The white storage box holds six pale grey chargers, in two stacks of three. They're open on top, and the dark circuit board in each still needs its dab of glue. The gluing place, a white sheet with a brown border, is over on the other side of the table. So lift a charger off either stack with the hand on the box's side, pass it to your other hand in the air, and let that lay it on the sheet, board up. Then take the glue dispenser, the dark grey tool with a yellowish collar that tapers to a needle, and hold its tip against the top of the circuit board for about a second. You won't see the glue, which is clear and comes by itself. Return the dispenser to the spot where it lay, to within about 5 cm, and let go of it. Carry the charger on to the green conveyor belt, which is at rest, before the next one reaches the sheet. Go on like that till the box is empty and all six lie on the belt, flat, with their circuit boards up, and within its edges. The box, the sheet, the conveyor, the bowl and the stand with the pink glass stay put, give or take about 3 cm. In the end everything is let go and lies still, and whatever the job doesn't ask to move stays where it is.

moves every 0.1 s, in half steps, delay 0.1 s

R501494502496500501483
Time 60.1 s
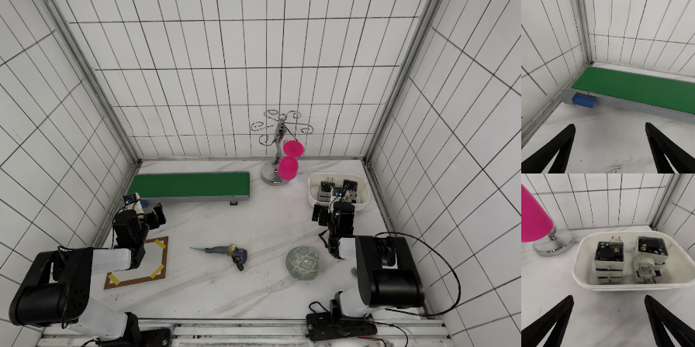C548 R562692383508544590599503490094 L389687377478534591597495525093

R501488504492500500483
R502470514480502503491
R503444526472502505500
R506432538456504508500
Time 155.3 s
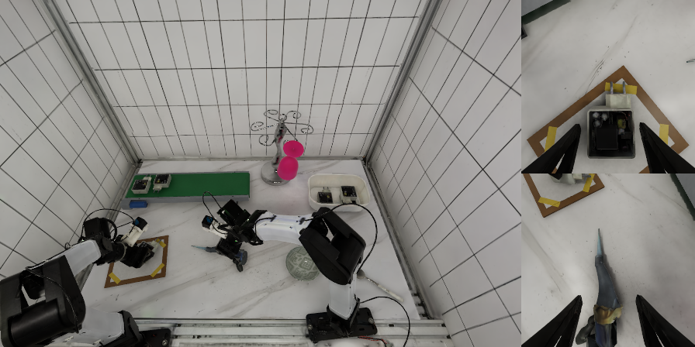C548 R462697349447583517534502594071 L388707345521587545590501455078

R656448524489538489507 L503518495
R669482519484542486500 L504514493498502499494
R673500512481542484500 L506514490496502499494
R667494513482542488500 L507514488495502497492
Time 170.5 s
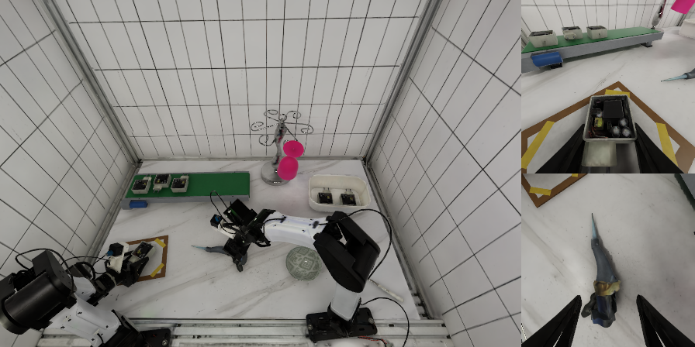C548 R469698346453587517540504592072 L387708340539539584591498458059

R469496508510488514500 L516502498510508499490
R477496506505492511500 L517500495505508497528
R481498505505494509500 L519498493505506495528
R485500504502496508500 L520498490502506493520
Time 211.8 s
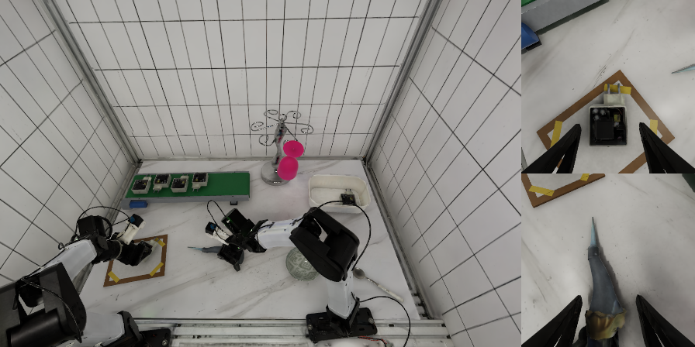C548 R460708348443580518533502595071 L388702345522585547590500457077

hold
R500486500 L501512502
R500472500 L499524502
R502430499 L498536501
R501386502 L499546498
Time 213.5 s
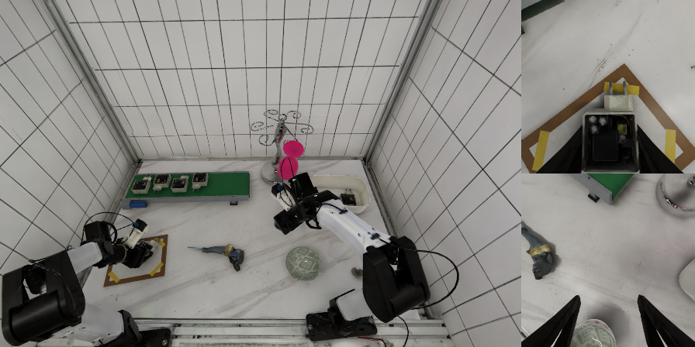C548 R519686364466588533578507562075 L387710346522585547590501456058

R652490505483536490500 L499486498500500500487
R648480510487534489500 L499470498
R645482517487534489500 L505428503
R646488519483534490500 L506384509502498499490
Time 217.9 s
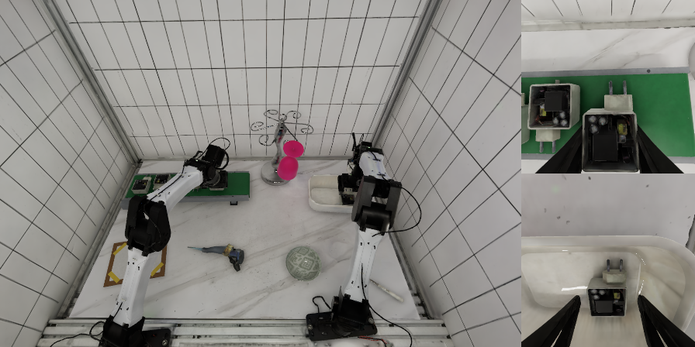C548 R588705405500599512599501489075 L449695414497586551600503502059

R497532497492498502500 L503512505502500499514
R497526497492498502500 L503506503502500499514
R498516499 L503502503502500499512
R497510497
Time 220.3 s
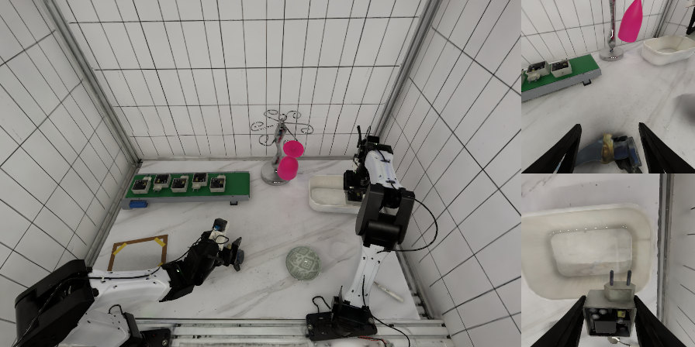C548 R584686390503598517598501480059 L469685348535541584592503460076

R385484404487536506490 L499470502511500493500
R368478426495532503490 L499474502509500495500
R359476455502528501490 L496478501507500496500
R356480472506524500490 L498480501507500496500
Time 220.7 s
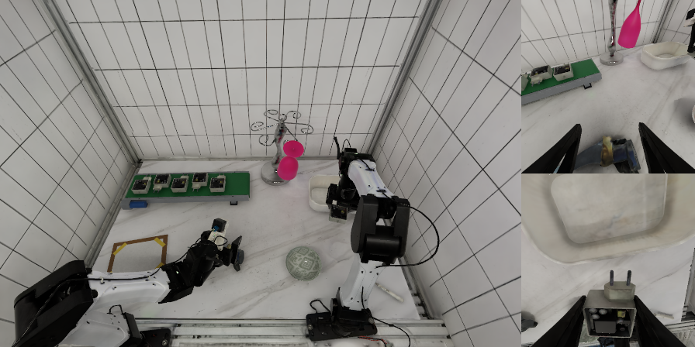C548 R564687374501600505595501470059 L469684348535538586592503461076

R356482487508522498490 L498484501505500497500
R357486493508522498490 L500488500
R358486497508522498490 L500494500
R360488502508522498490
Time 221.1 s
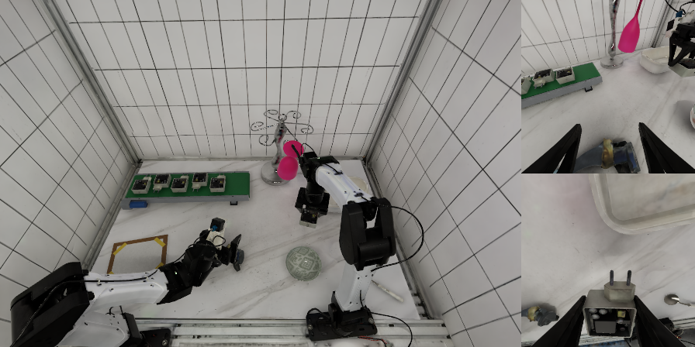C548 R537687370501600505595500469059 L469681348536535587592502461076

R358490509508520498490
R357490507508520500490
R357490507506520500490
R358490505506520498490
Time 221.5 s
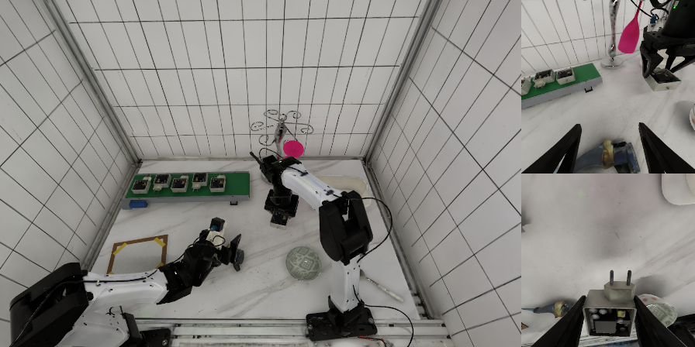C548 R511688370502600505595500468059 L469681348536535587592502461076

R371490506506518498490
R387490502503516497490
R415488500503516497490
R435488503503516497490
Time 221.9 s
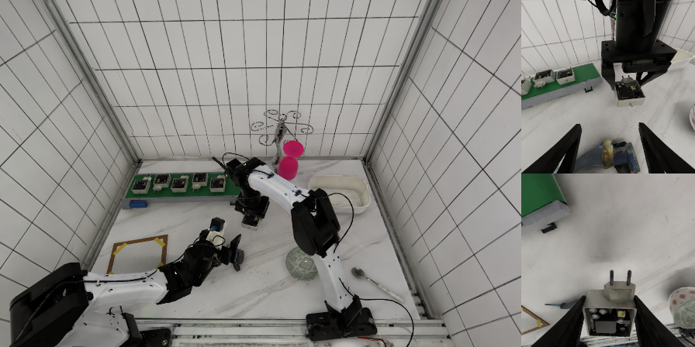C548 R487689370501600506594501466059 L469681348536535587592502461076

R461488502503514495490
R478488502503512495490
R494488502503510495490
R505486503503508497490
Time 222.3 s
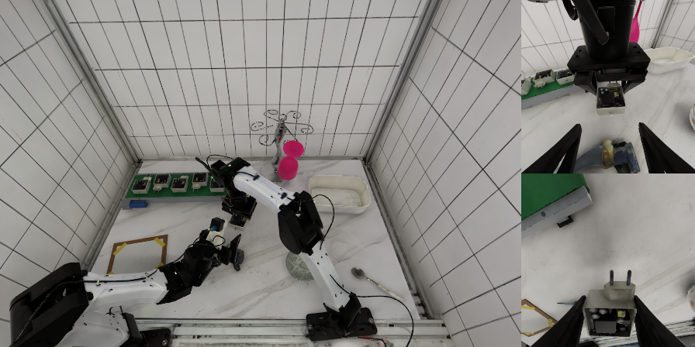C548 R479690370502600506593501463059 L469681348536535587592502461076

R508486506505506497490
R506486507506506498490
R505486509506506498490
R505486509506506498490
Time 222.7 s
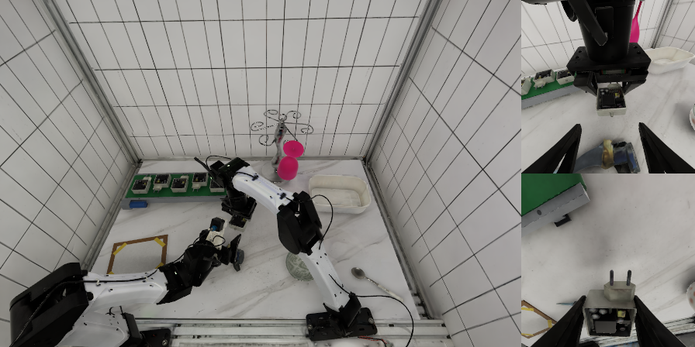C548 R479690369503600505593499462059 L469681348536535587592502461076

R504486507506504500490
R503492505
R503494503
R501494502
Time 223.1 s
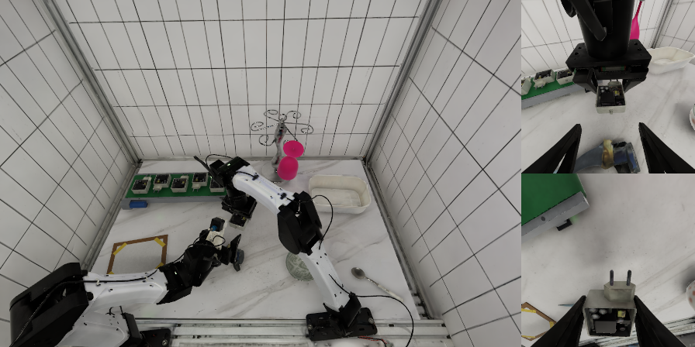C548 R479689370504600507592499460059 L469681348536535587592502461076

R500496500
R500496500
R500496500
R500494500
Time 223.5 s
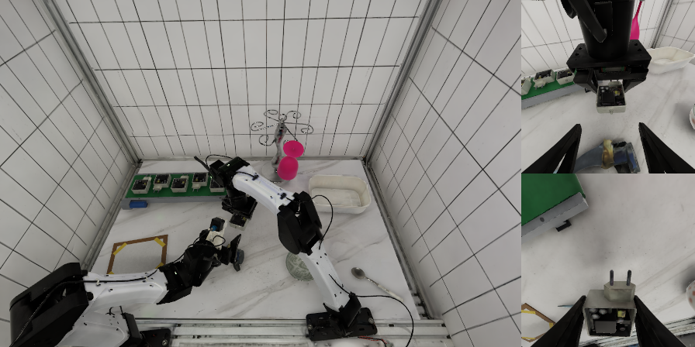C548 R479689370504600507592499460059 L469681348536535587592503461076

R499492502
R499490502
R500490500
R500492500
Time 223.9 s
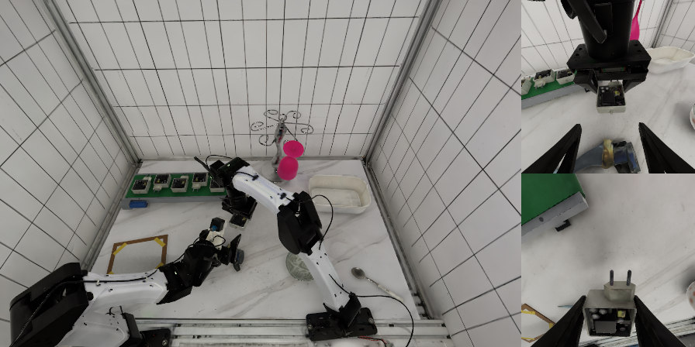C548 R479689370504600507592499460059 L469681348536535587592503461076

R500494500
hold
hold
R500504500
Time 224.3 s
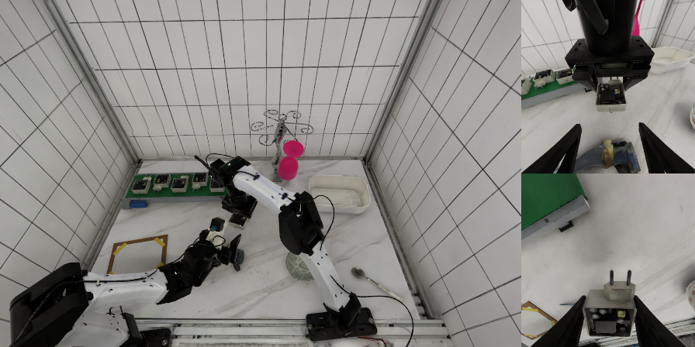C548 R479688370503600508592501460059 L469681348536535587592503461076

hold
R500504500 L505506511
L512510522
L522520542
L535518561
L537506567505500495500
L535496561506502492500
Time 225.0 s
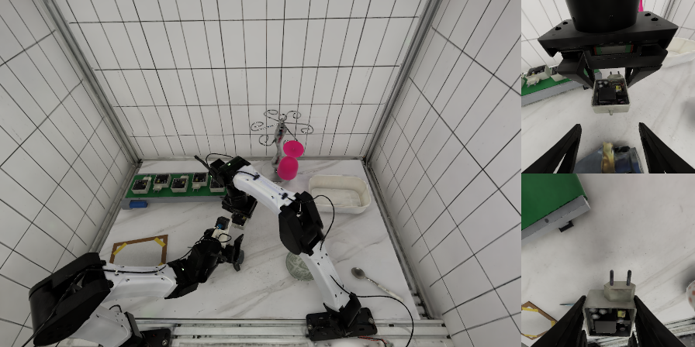C548 R479688370503600508592501460059 L471687352534539586592505462076

L529490546506502492500
L523490539506502492500
L518488528507502494500
L512490522505502495500
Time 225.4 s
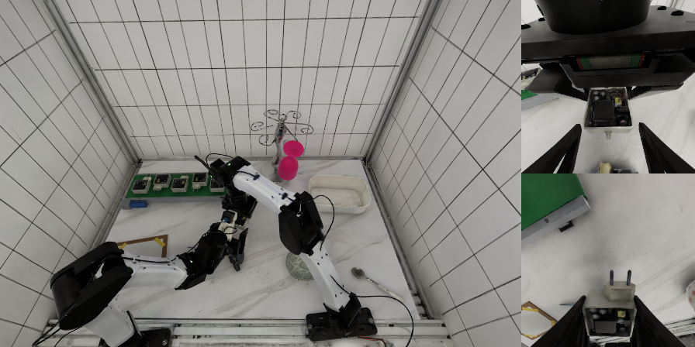C548 R479688370503600508592501460059 L474688358534538586592504462076

L509488518505500495495
L509488516505500495495
L509490516505500495493
L509490516
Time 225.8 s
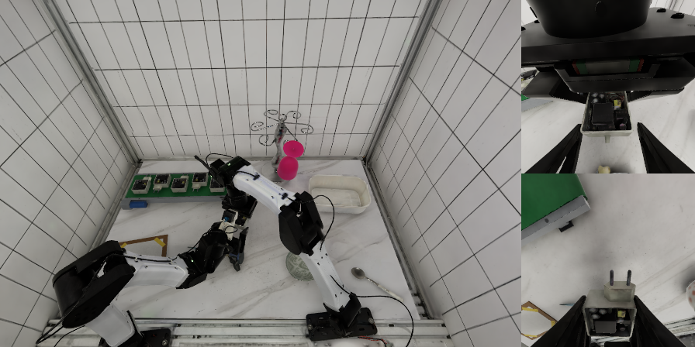C548 R479688370503600508592501460059 L475688359535537586592503461071

L506492513503500497474
L505492509501500498476
L505494505501502498486
L505494503501502498486
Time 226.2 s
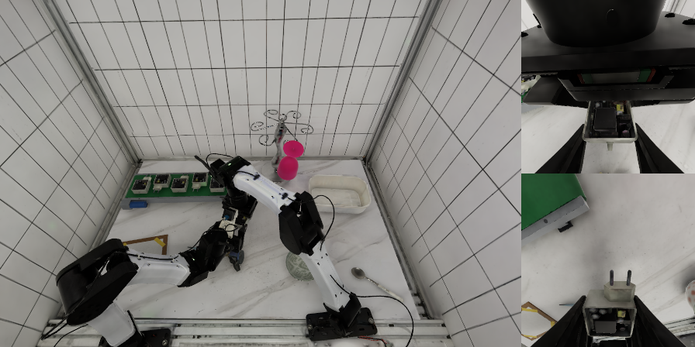C548 R480688370503600508592500460059 L475688360534536587592503462059

R498502499498500501522 L503494503501500498486
R496502499498500501522 L502494501
R498500499498500501516 L502494499
R498496501 L499496498
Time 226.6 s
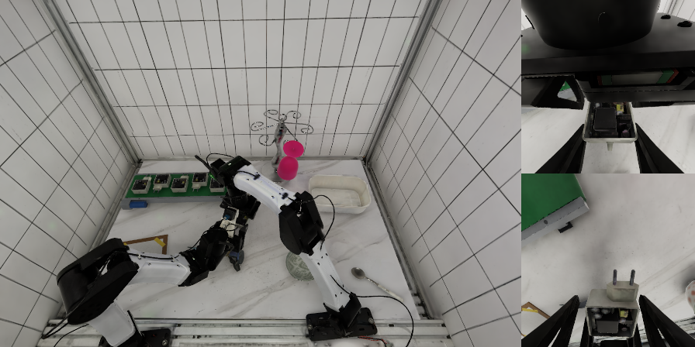C548 R480687370503600508592501460079 L476687360536536586592503461059

R502486506503500503500 L495498491
R505476511505500505500 L491502484
R509460518511500510500 L487506475
R511442526517498516500 L482510465
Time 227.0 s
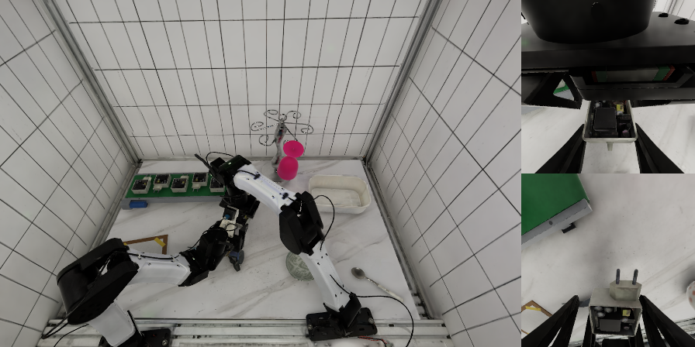C548 R479687371502600509592502460079 L475687360536535586592502461059

R511432526519490516500 L472508466
R514430521520482513500 L469496469
R511446511520468505500 L439484487505498497490
R511464501517456495500 L414478502505498497490
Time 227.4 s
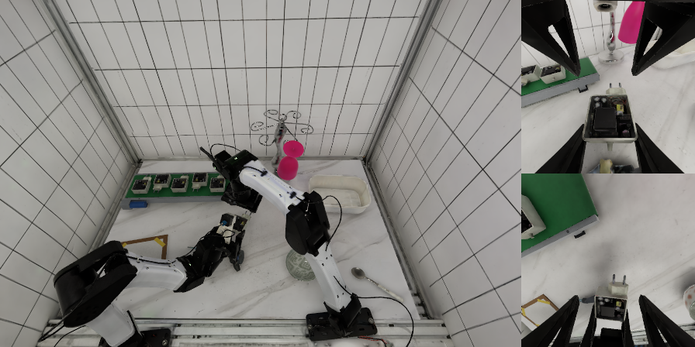C548 R481680374496599515593509464079 L472691356536538585592503460059

R510478497518448489500 L382478515
R510480497519444487500 L370478518503504497490
R506482492521440486500 L372486508501510498490
R501478489524438487500 L377492498502514499490
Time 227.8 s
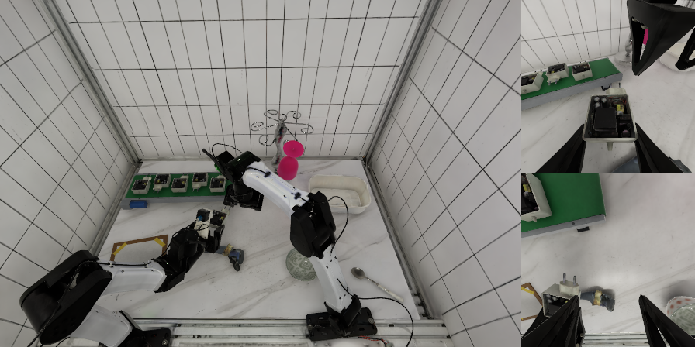C548 R482680373497598517599506486079 L451688361531536588594502466059

R491482484526436495493 L387502481500520500490
R483488482527434501493 L394510468499522502490
R473496476529434509495 L402520452497524503490
R461498477531434514500 L410526443496524501490
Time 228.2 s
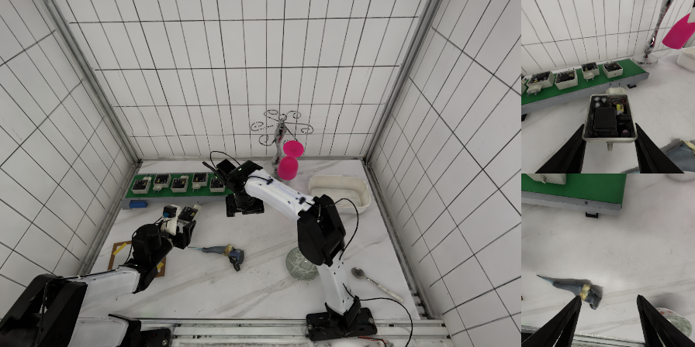C548 R482682367495598521599502517073 L426686363529533590595502468059

R453498478530432519500 L417534431494526500490
R444496478529432523500 L424538425494526500490
R442496476528432526500 L432540417496528499490
R443498474528432528500 L439540411495528497490
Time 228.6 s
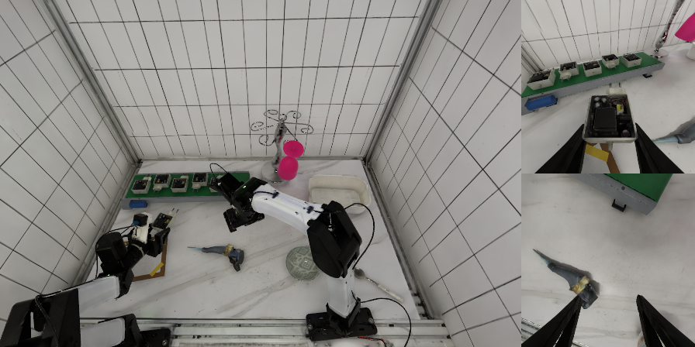C548 R479686361484595526588503547072 L404689356529534590595503469059

R440496470526432528500 L448548413497530497490
R438494469526430528500 L457556416497530495490
R435492468526430528500 L483566436498532492490
R437494465527430530500 L501562456502530491490
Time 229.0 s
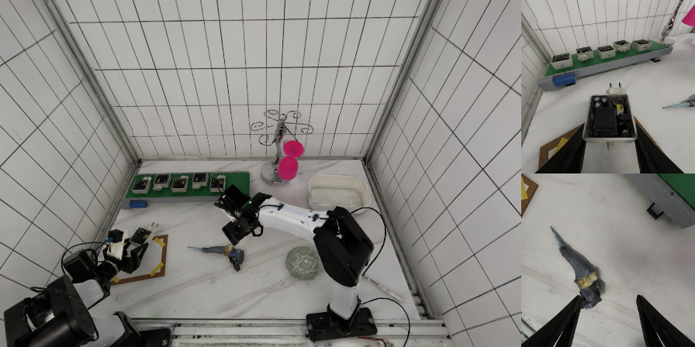C548 R474691355469592524569504572072 L387696345529537588594503467059

R441504464524432529500 L523554471504528493490
R443514466524436529500 L528544480507522494490
R450512476519452526500 L528528488507518496490
R457508487516466523500 L521518494507514496490
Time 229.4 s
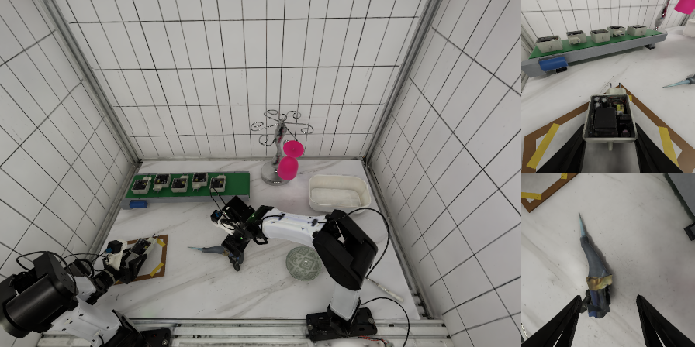C548 R469697348456588518545504589072 L385707342537538584591501459059

R462492498513478519500 L519510495507510496490
R471488501510486516500 L519506493507508494490
R479490499507490511500 L522502490504508491528
R484494496505492509500 L524498489503508489528
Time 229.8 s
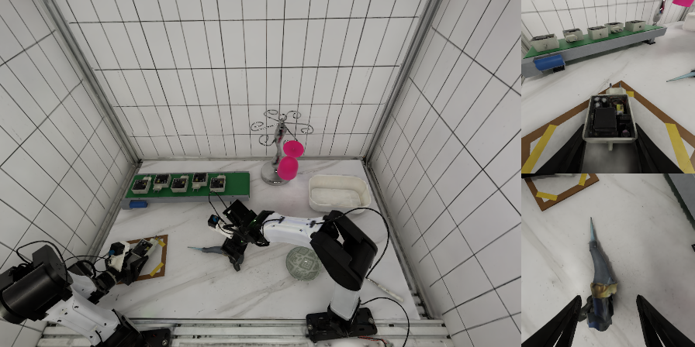C548 R466698348449584519536501593072 L385709342538537584590505457062

R486496495502494508500 L525498487501506487520
R488498493502494508500 L525500487499506488500
R490496494502496506500 L525504485496504486500
R493496496 L525506485494504487500
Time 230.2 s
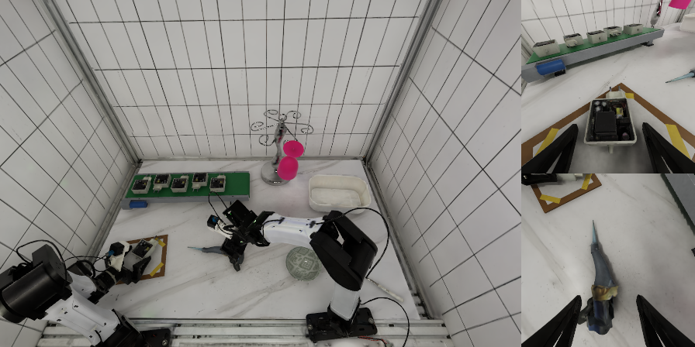C548 R465698347447583518535501594072 L385708343539535585589506456086

R494494500 L521508486494502487500
R498496501 L516506490495502491500
L509504494497500495500
L503502497
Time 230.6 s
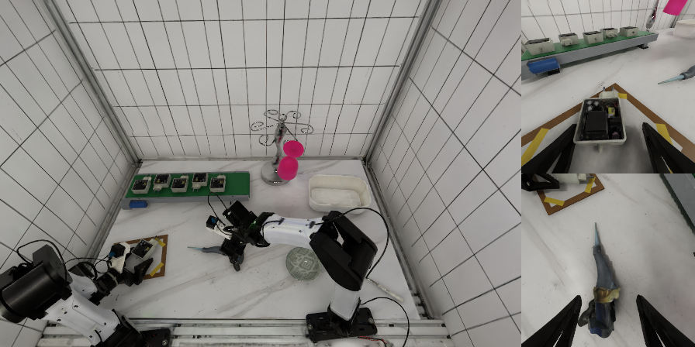C548 R464697347446582518534501594072 L388709341542534584589502454086

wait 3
R494508500 L496496499
R485518500500504500500 L491492496496500501500
R484540500 L480478493491498505500
R486562504 L469466492489498507500
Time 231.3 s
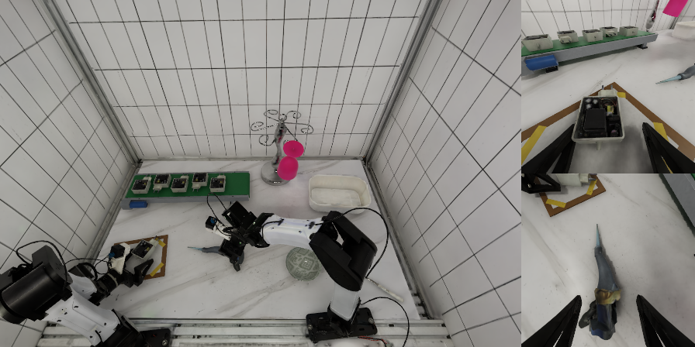C548 R463697347445582518533501594072 L388709341543535583589499455086

R496570507497506497500 L462464481487498512500
R498562509499508498500 L464474466480498512500
R497542511502506501500 L478490458477500508500
R495530514502506501500 L491498457479502506500
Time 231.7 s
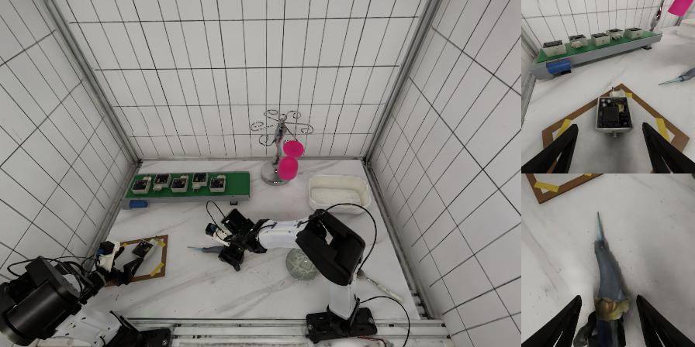C548 R462707345446583516533502595072 L381702338539540583590502457086

R495520514502506501500 L500504469483504505500
R497516511502506499500 L501504479489504505500
R501514510501506498493 L497502490494504508500
R502514508499506498493 L491498498496502509500
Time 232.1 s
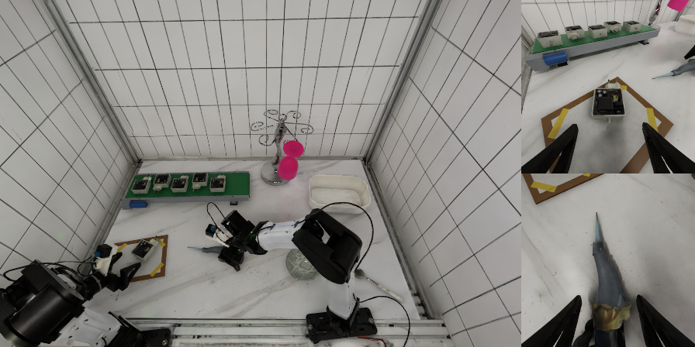C548 R461708346444581518533502595071 L382702334540545580590497456086

R504516507499506496492 L486498502497500511500
R506516507499506496495 L484496502499500511500
R505516505499506496466 L486496504499500511500
R503508505499504498468 L492498502
